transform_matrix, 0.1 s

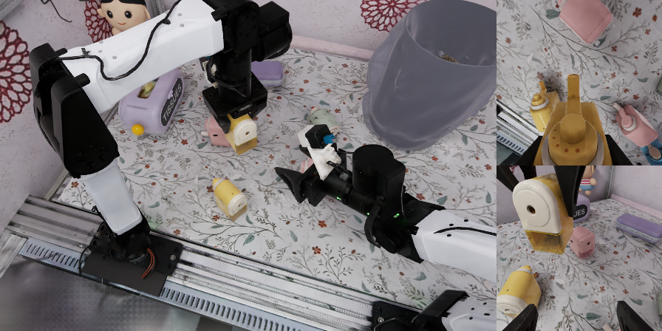R 219 14 157, 45 83 -32, 88 -48 0, 72. L 252 142 200, 5 3 -100, 73 -69 1, 47. Camera -134 -5 695, 50 16 -85, 28 -96 -2
right matrix: 0.155 0.880 0.450 0.219 0.282 -0.476 0.833 0.014 0.947 -0.002 -0.321 0.157; gripper: 0.072
left matrix: 0.685 0.727 0.051 0.252 0.726 -0.686 0.034 0.142 0.060 0.014 -0.998 0.200; gripper: 0.047

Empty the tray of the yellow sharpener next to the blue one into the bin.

right matrix: 0.155 0.880 0.449 0.219 0.283 -0.475 0.833 0.014 0.946 -0.002 -0.323 0.157
left matrix: 0.493 0.870 0.021 0.257 0.868 -0.494 0.061 0.099 0.064 -0.012 -0.998 0.195; gripper: 0.030
